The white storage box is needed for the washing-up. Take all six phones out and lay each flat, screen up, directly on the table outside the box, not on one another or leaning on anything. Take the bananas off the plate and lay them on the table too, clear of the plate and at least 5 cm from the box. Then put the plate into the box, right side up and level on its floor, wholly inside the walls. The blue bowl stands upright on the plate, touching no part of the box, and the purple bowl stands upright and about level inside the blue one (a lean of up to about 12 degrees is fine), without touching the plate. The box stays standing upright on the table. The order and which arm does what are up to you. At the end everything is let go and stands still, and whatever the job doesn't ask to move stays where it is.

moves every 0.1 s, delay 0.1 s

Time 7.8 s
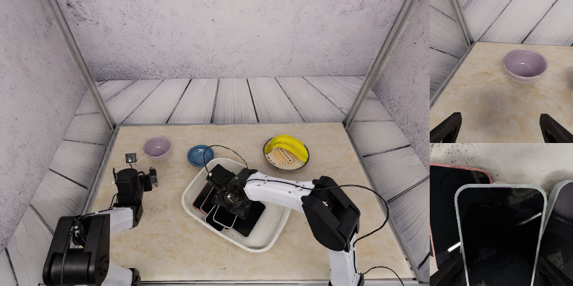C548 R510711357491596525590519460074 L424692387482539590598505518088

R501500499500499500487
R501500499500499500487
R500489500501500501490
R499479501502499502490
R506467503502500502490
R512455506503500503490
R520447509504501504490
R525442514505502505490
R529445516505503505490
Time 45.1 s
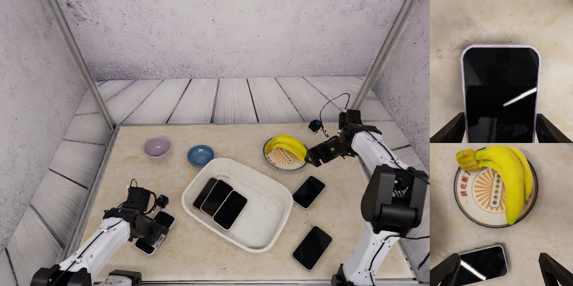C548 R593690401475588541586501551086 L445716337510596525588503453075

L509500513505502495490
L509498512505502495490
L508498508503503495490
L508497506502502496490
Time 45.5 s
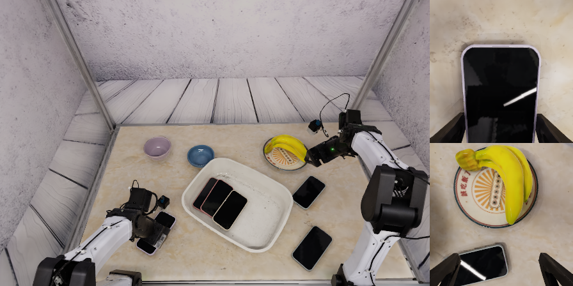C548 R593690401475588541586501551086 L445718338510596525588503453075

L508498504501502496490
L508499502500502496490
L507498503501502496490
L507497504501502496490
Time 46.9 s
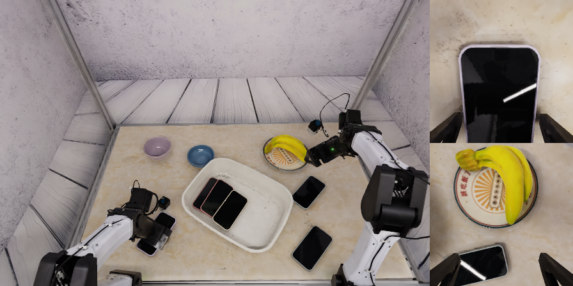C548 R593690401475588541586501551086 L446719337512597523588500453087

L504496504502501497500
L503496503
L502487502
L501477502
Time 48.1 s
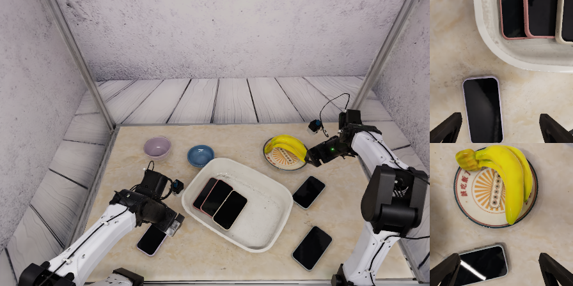C548 R593690401475588541586501551086 L462696342517594528583502444087

L522479507500493508500
L523480509501493507500
L525485511502493507500
L527488511503494507500
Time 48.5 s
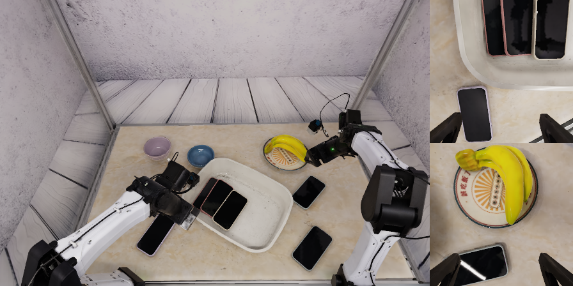C548 R593690401475588541586501551086 L474689344514595528582505444087

L528496513503494507500
L528501514504494507500
L528507516504494507500
L529510517505495506500
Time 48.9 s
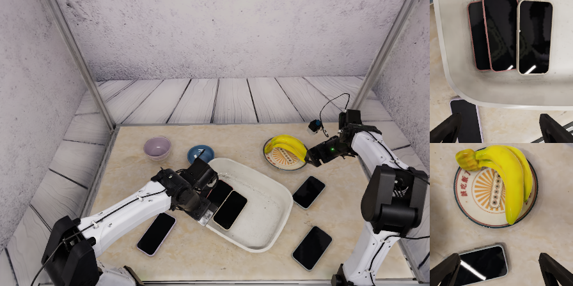C548 R593690401475588541586501551086 L485690347509596528582509443087

L531513520507495505500
L531514520507496505500
L532516521508496505500
L532517521508496504500
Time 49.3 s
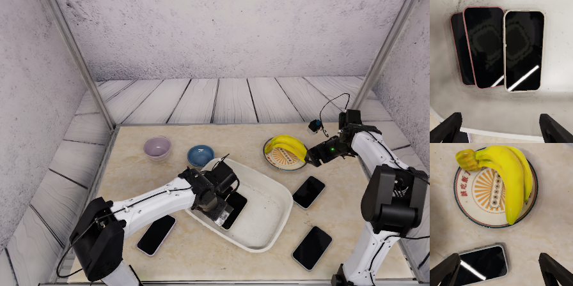C548 R593690401475588541586501551086 L497696350504596529581514443087

L520510517507496503500
L516510516506496503500
L514509516506496503500
L516512516506496503500
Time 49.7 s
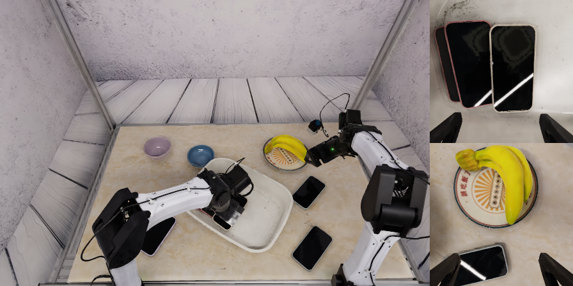C548 R593690401475588541586501551086 L504701353503595531581516443087

L510510512505497503500
L505510510504497503500
L503508511504497503500
L503508511504497503500
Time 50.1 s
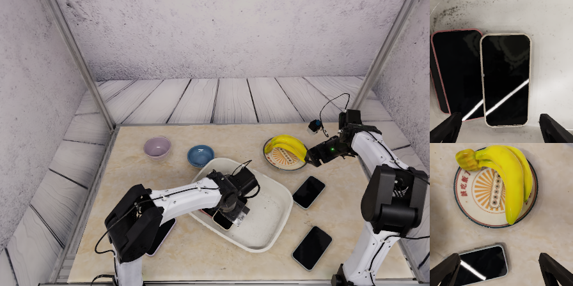C548 R593690401475588541586501551086 L508706355502595531580517443087

L502509510504497503500
L501508509504497503500
L502507508504497503500
L502508508504497503500
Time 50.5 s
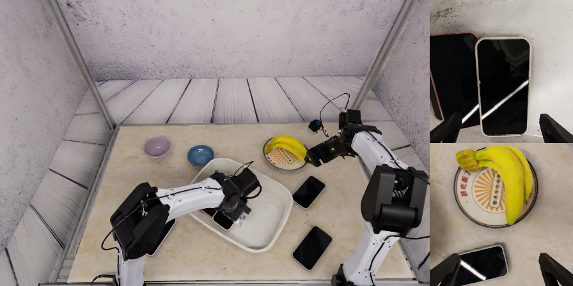C548 R593690401475588541586501551086 L509708355502595531581517443087

L502508508504497503500
L500505508504497503500
L499502508504497503500
L498500507504497502500
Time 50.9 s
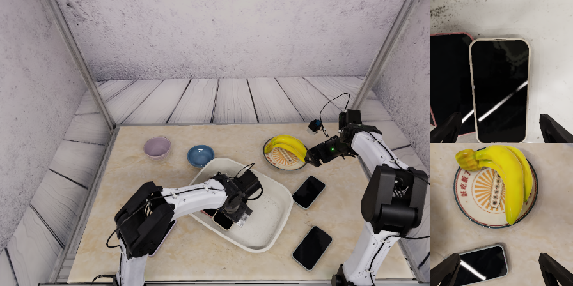C548 R593690401475588541586501551086 L510710356501595531581517443087

L498499507504497502500
L497500506504497503500
L496500506504497503500
L497500505503498503500
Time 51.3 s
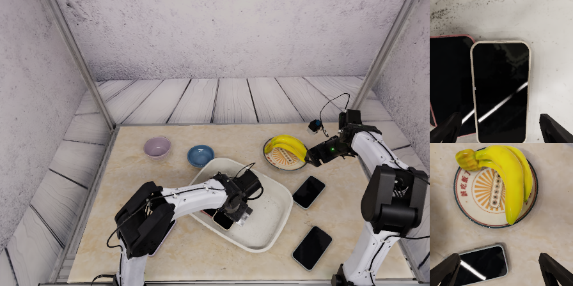C548 R593690401475588541586501551086 L510710357501595533581519445087

L498501503502498502500
L499500502
hold
hold
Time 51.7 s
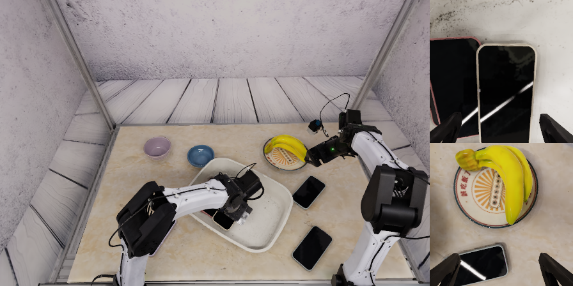C548 R593690401475588541586501551086 L509710358499594535582521446087

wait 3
L501506500
L504510501
L505511501
L505510502
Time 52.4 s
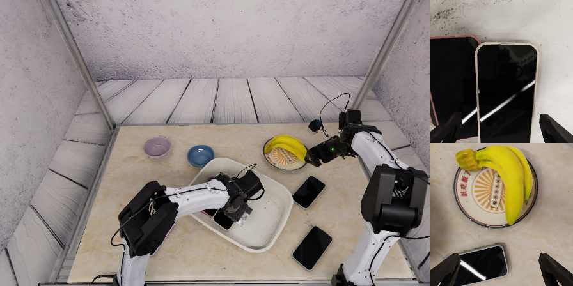C548 R593690401475588541586501551086 L509713357497594533581522446087

L505508502
L504507502
L502510501
L500512500
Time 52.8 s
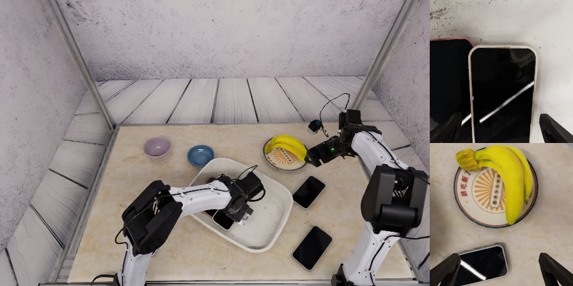C548 R593690401475588541586501551086 L511714358498594534582521446087

L499512498
L498510498
L498508498
L497507497
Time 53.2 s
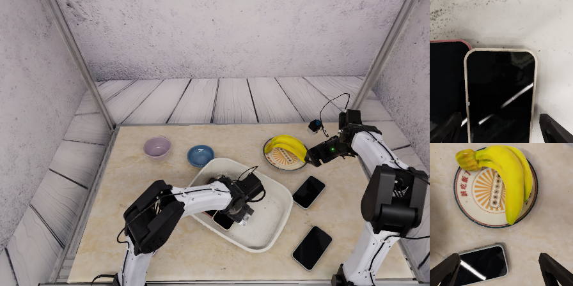C548 R593690401475588541586501551086 L511715359499594535582521447087

L497506497
L497507497
L497505497
L499503499
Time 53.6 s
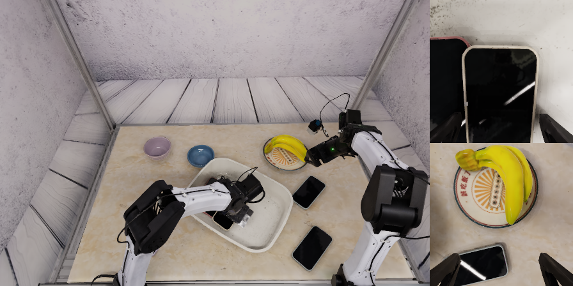C548 R593690401475588541586501551086 L511716358498594534582521446087

hold
hold
hold
hold
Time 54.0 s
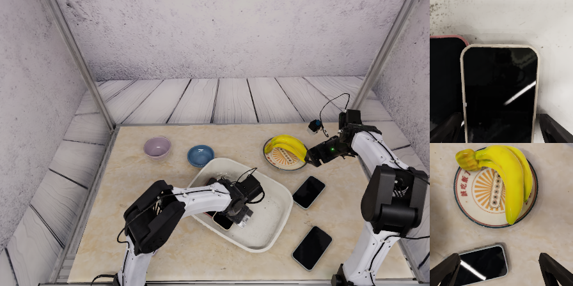C548 R593690401475588541586501551086 L511717358498594535582521446087

hold
L500500499500501500473
L500500499500501500473
L500500499500501500486
L500500499500501500486
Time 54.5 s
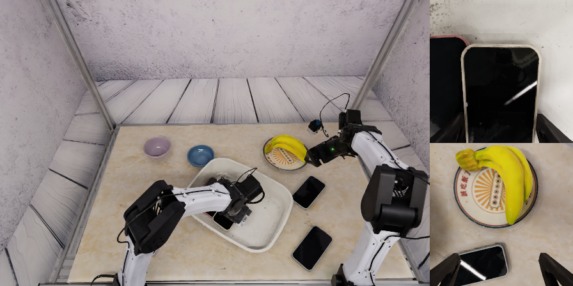C548 R593690401475588541586501551086 L510717358498594535582521446076

L500500499500501500486
L501489500
L503478501500501499490
L502464501500502498490
L502450501500503498490
L503438502501506496490
L503429503503508494490
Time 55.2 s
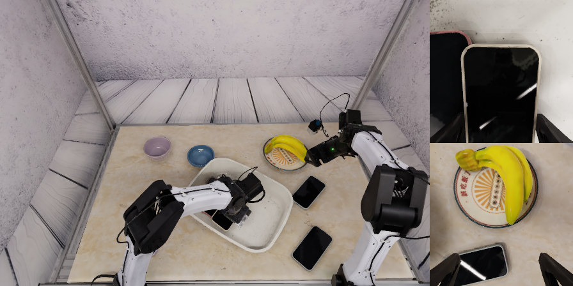C548 R593690401475588541586501551086 L510712357497595531580521444076

L499427499503512493490
L495430495502515493490
L487439488501517494490
L483445483500518494490
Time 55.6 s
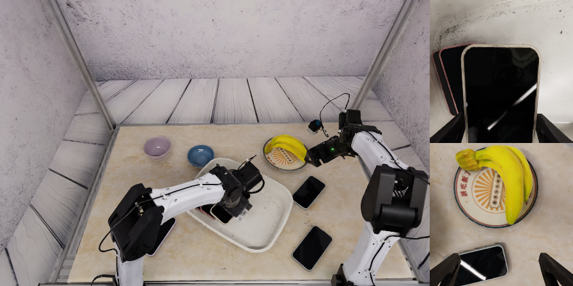C548 R593690401475588541586501551086 L509696355505595531573518434076

L479456475500518493490
L475468468500519494490
L473479464500519494490
L475483465500519493490
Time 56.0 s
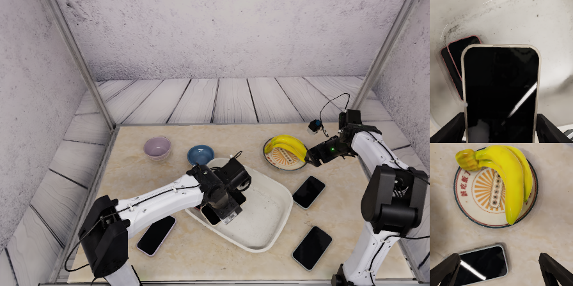C548 R593690401475588541586501551086 L501689345514595528560514422076

L478485466501519492490
L481487468502519491490
L483489468502519491490
L485491468502519491490
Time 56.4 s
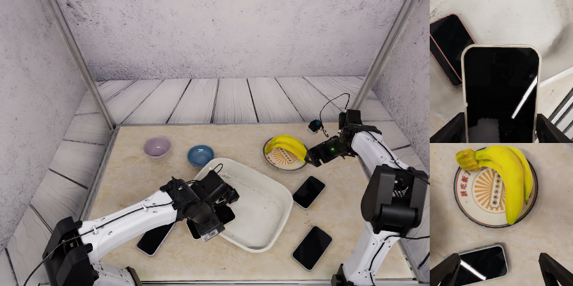C548 R593690401475588541586501551086 L492689333520595522546511412076

L486494468501519491490
L486496467501520491490
L485501467500520492490
L485504467499520493490
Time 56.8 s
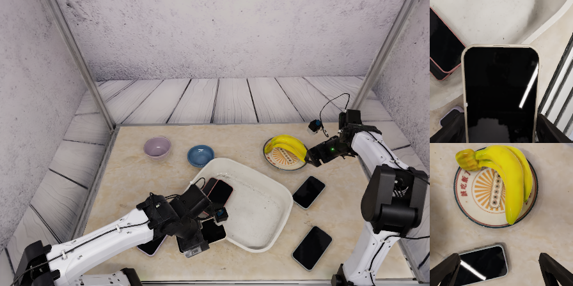C548 R593690401475588541586501551086 L485692322528595517530509405076

L487513474499520494490
L490520481499519494490
L497526492499517495490
L505527500500516494490
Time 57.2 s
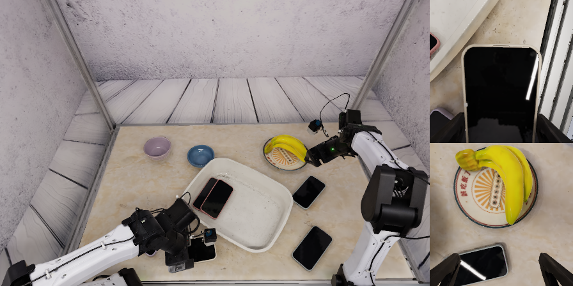C548 R593690401475588541586501551086 L477703314528596507513503401076

L512512505502512492490
L516509508502510492490
L517507509503508492490
L515504508502505492490
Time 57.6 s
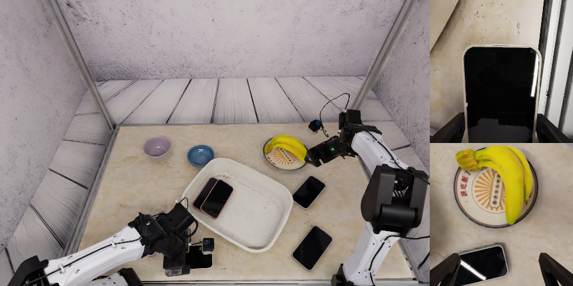C548 R593690401475588541586501551086 L478710314528596504505503400076

L512505506501504494490
L513503507501503494490
L512504507500502494490
L510504505500501495490
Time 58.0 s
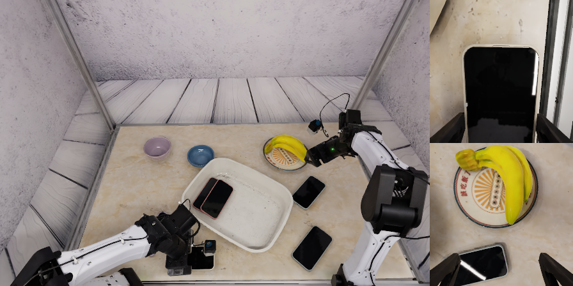C548 R593690401475588541586501551086 L478715315527596502502502400076

L510502505500501495490
L511499504500501495490
L509498502500501496490
L507498500499501496490
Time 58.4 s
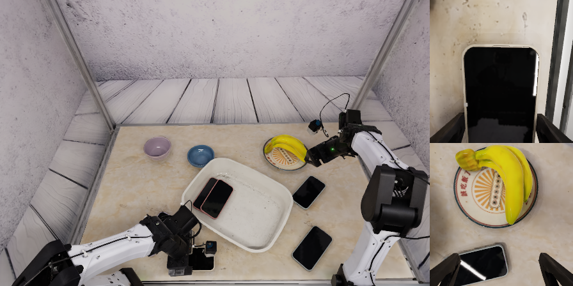C548 R593690401475588541586501551086 L478717315527596502502501400076

L505499499498501497490
L503500498497501498490
L505498499498501497490
L506495500499501496490
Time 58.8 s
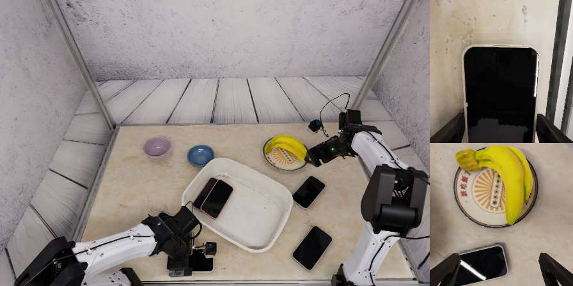C548 R593690401475588541586501551086 L477719315525597500502500400076

L506495500499501496490
L506495500499501496490
L506495500499501496490
L506495499499501496490
L506495500499501496490
L505496501500500497490
L504496502
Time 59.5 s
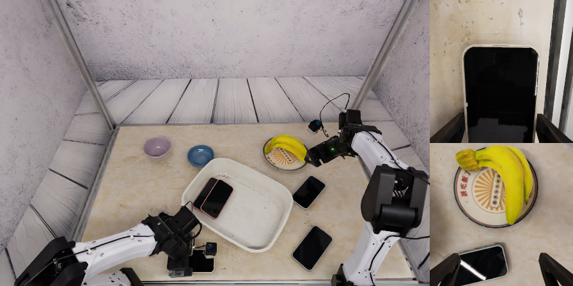C548 R593690401475588541586501551086 L478719314527596498501498400076

L503496502
L503497502
L502497502
L502497502
L502497502
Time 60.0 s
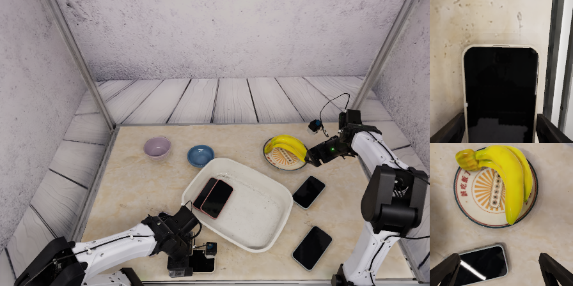C548 R593690401475588541586501551086 L479718314528596499501498400076

L502498502
L501498501
L501498501
L501498501
hold
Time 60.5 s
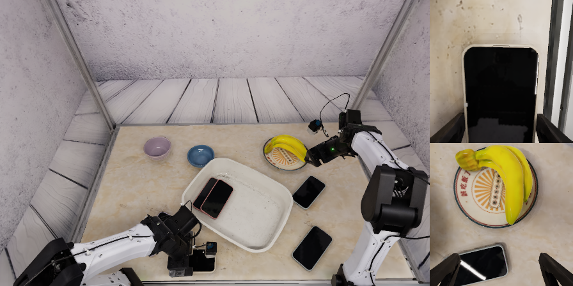C548 R593690401475588541586501551086 L479718315528596499501499400076

hold
hold
hold
L499501500500500500514
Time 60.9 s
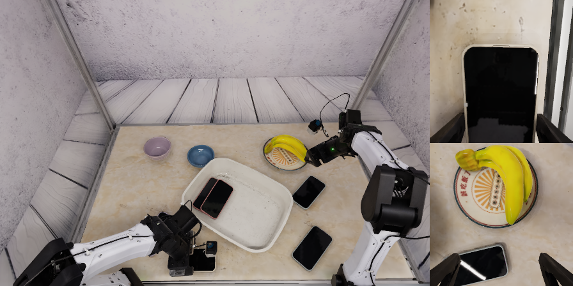C548 R593690401475588541586501551086 L479717315529596499502499400076

L499501500500500500513
L499501500500500500510
L499502499
L499502499
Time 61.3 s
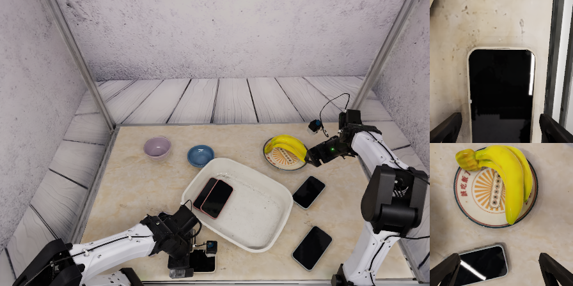C548 R593690401475588541586501551086 L479717315529596500502499400087

L499502499
L499492499
L499483499
L500471503500497500500
L499465504501494501500
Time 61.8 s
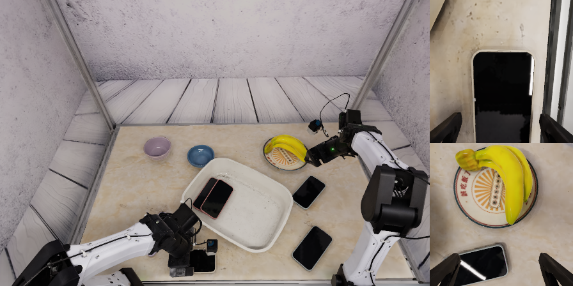C548 R593690401475588541586501551086 L481710317531595502502502400087

L499465508501488502500
L497468512501483504500
L497473519502479505500
L498476524503477506500
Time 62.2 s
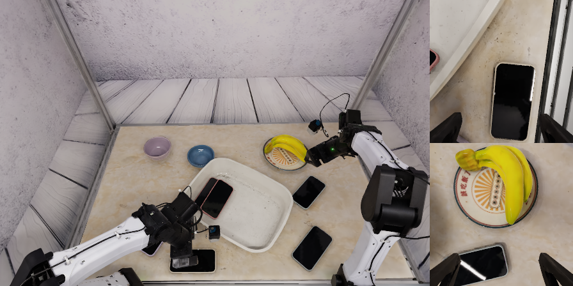C548 R593690401475588541586501551086 L483699321533594509514505401087

L500480528503476506500
L501484532503475507500
L503487535504474507500
L505489537504474506500
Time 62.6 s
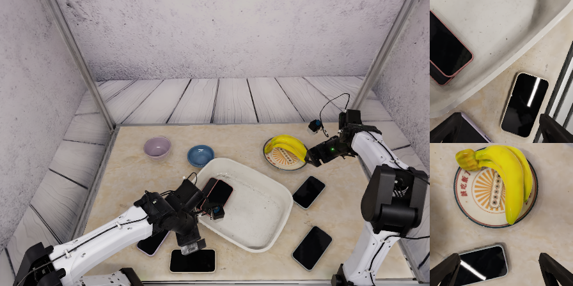C548 R593690401475588541586501551086 L486691331528594519536509407087

L506494539505474506500
L507498540505473506500
L507505541506473507500
L509508543507473506500
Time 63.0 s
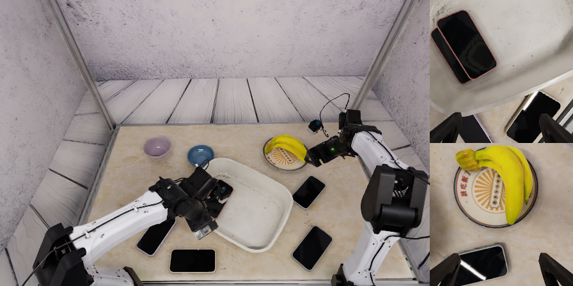C548 R593690401475588541586501551086 L490690342518595527556512418087

L508513544508473506500
L508515544508473506500
L508518543508474506500
L507519542508475506500
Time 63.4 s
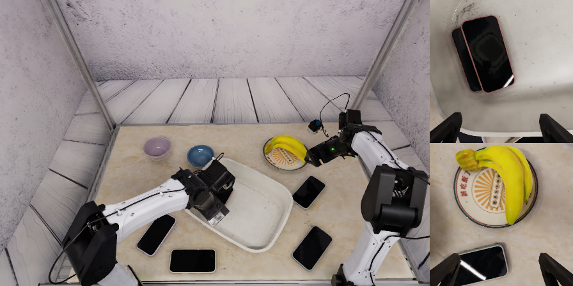C548 R593690401475588541586501551086 L494695354506594533573518434087

L503513530507481505500
L501514526506485505500
L500514523505487505500
L501517524504489505500
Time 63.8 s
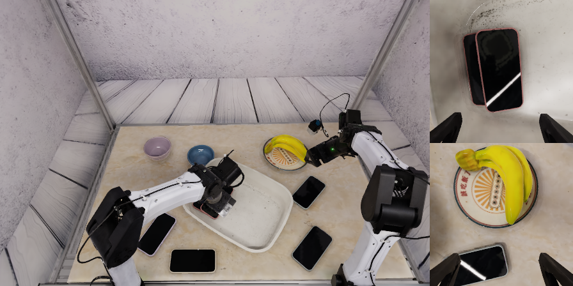C548 R593690401475588541586501551086 L496699361499593536581522446087

L498514519504491505500
L496514514503493505500
L496512512503495504500
L496513512503496504500
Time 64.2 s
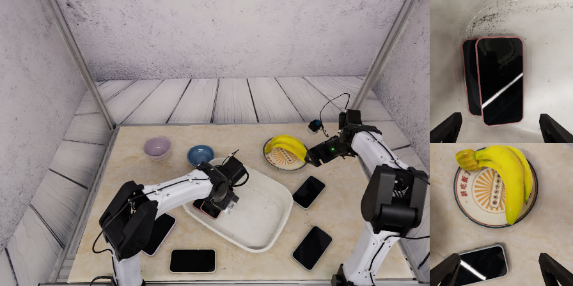C548 R593690401475588541586501551086 L498703364496593536584523450087

L495514511503496505500
L495514511503496505500
L494514511502496505500
L494514511502497505500
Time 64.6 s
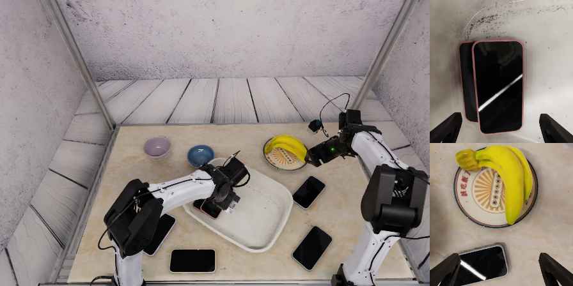C548 R593690401475588541586501551086 L499706365495593536584524451087

L494512510502497505500
L494509509503497504500
L493506508503497504500
L493505508503497504500
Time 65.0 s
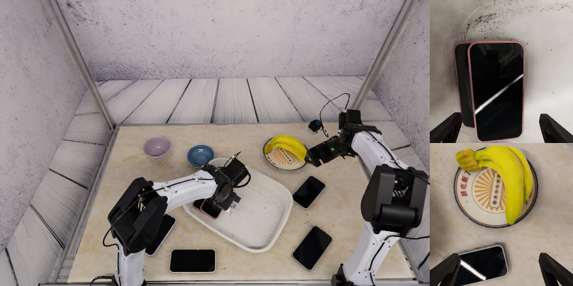C548 R593690401475588541586501551086 L499707366495593536584524451087

L492505507502497505500
L492506506502497505500
L492505505502497504500
L494503503501498503500
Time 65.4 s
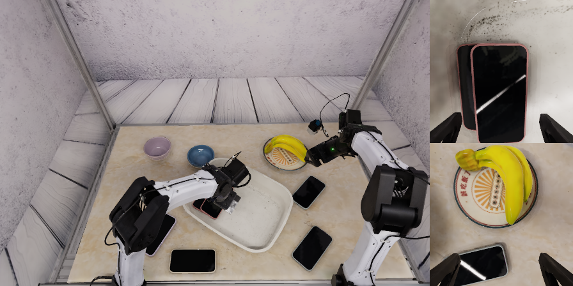C548 R593690401475588541586501551086 L498708367492592537584526453087

L496501502
L498502500
hold
hold
